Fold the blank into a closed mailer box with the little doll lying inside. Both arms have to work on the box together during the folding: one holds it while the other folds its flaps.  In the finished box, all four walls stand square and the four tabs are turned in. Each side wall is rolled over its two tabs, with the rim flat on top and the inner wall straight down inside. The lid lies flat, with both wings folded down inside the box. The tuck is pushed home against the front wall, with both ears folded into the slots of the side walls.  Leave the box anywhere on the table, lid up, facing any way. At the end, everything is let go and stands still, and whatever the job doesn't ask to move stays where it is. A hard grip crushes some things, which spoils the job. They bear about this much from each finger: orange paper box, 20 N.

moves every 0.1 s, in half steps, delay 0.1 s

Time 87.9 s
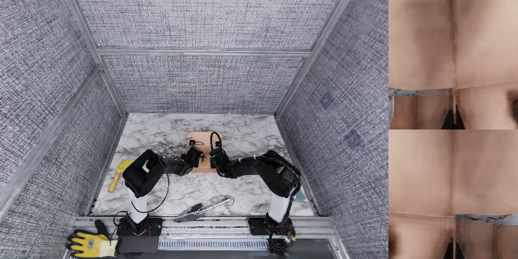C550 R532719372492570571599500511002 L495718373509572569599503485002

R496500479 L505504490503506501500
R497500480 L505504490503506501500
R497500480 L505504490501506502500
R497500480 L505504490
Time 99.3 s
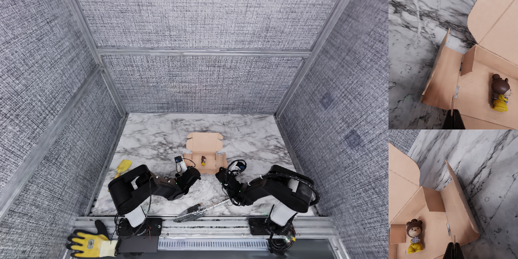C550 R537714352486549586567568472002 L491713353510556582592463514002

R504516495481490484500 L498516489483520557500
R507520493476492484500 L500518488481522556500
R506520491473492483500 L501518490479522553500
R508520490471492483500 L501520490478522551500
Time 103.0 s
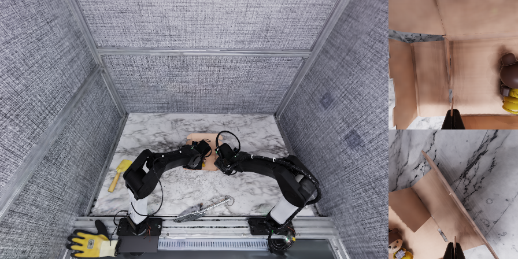C550 R536716356485591539575536444002 L496714357497594535599507492002

R498496504 L496502498
R498496504 L496502498
R498496504 L495502496
R498496504 L495502496
R497496502 L495502496
R497496502 L495502496
R497496502 L495502496
R497496502 L495502496498500501519
R497496502 L495502496498500501519
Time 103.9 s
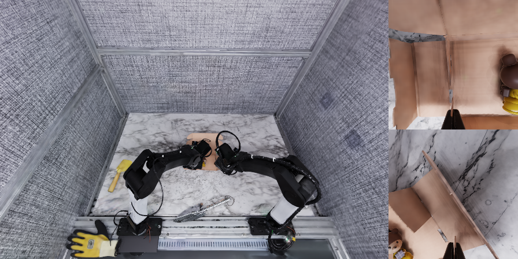C550 R536716356486591539575536444002 L496714357497594535599506492005

R497496502 L495500496498500501511
R496496500 L501488502
R496498500 L502484503
R496498500 L503484505
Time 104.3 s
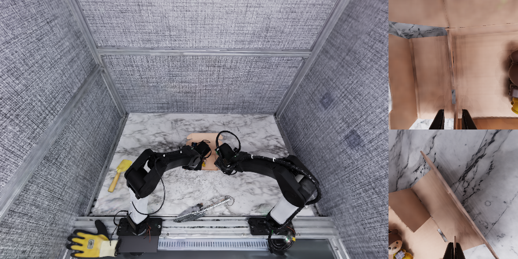C550 R536716356486591539575536444002 L495716356496594533599507492019

R496498500 L499474498502500499500
L494464490499500503500
L495444484
L499426484
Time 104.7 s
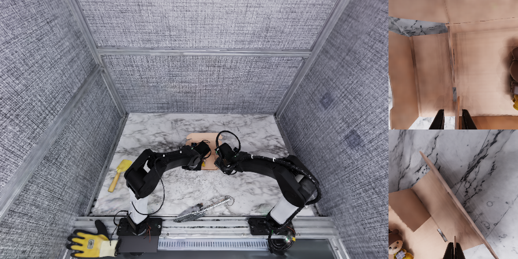C550 R536716357486591540575536444002 L494716355494595532599509492019

R504502495498496492500 L515418505516498488500
R509504492494492483500 L525420522528498476500
R509504495490484473500 L513440520534496472500
R510506496490478464500 L498460515534494472500
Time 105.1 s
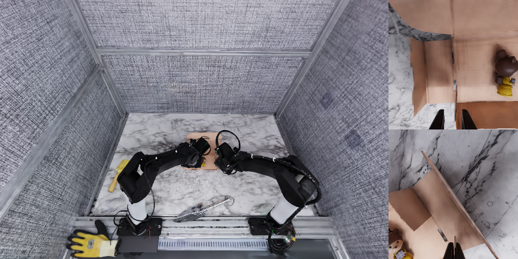C550 R536715357486591540576535445002 L495706356499593537600503494019

R505516497489470460500 L487472513535492474500
R504524491487464456500 L488470519537492472500
R504528491488460458500 L485468526540492473505
R503524493489458460500 L482470528539492476505
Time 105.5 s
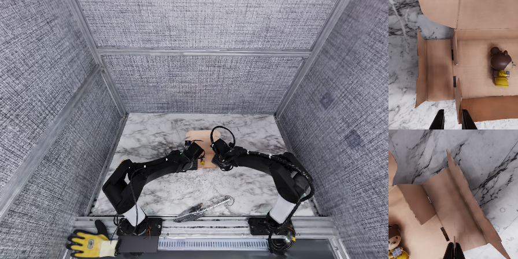C550 R534713359493592538586525456002 L492705354508587548600493496020

R503524493490454464500 L477482528537492484500
R501524494491454466500 L474494526535494492500
R506526491492466472500 L482492525527496495500
R505526490491468475500 L486492516521498499500
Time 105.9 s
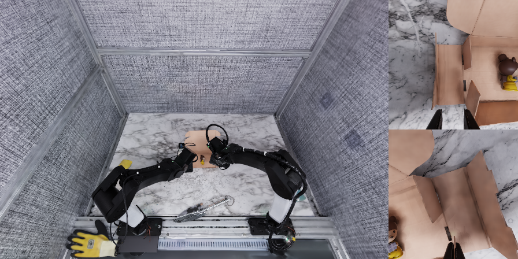C550 R532713361496593536595514473002 L486707354511581558599487499023

R505526490493470476500 L491488512514500501500
R502524492492470479500 L487494506511500503500
R504524491493474481500 L488498503508500502500
R499526491493468481500 L491494505508500502500
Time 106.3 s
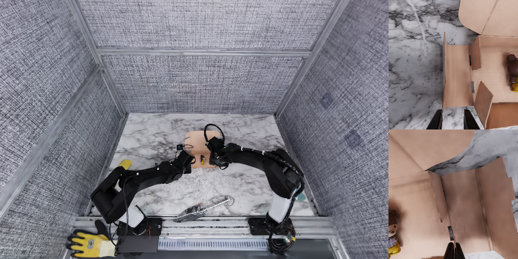C550 R531714361497594535599508486002 L484709354510580560599487500023

R495526491493462481500 L496486509510502501500
R490530492491460485500 L500482512510502501500
R488532491491462489500 L500482512510502501500
R492532491489472493500 L499484510509500499500
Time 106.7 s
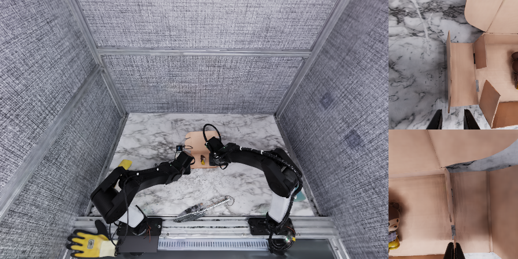C550 R530715362497594534600503501002 L483710354510580560599488500023

R499532491490482495500 L499484510509500499500
R501532490491490496500 L499486510507500500500
R500530488491494496500 L500492507
R502530487491496496500 L499496503
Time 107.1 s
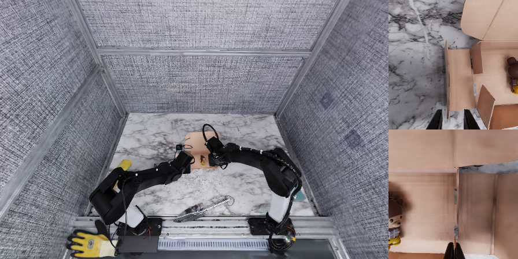C550 R529715362495594534600501510002 L483708355510578562599488499023

R503530486491496496500
R504530488491496496500
R504530488491496496500
R504530488491498496500
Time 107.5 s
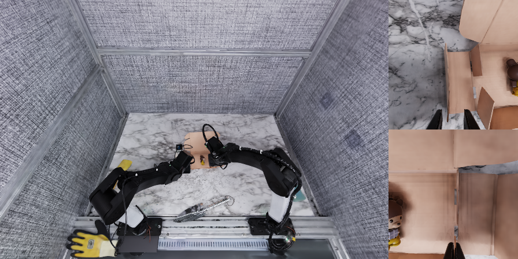C550 R529715362495594534599502510002 L483708355510577563599488499023

R505526485491498496500
R507520484490498495500
R508510486492500495500
R509504488495500496500
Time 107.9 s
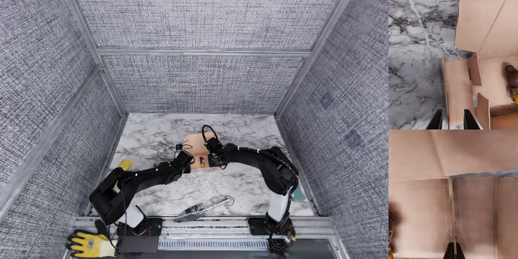C550 R529718362495595532599501511002 L483708355510577563599488499023

R506500491
R505500497
hold
hold
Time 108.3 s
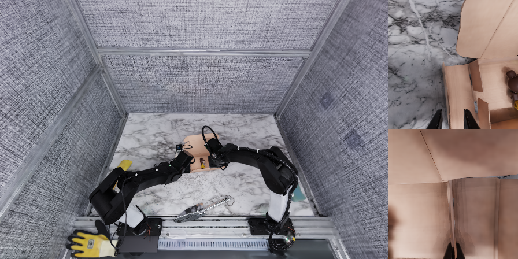C550 R530719360496596529599501511002 L483708355510577563599488499023

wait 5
R501496502
R499496503
R499496503503500501519
R499496503503500501519
R498496504503500501510
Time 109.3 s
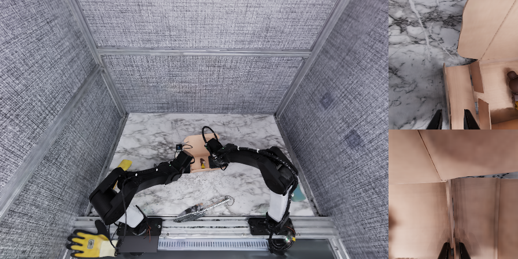C550 R530720360497596529599500511015 L483708355510577563599488499023

R496492505
R494492506
R494492506
R499486498500500500500
R503478493496498498500
R503460493
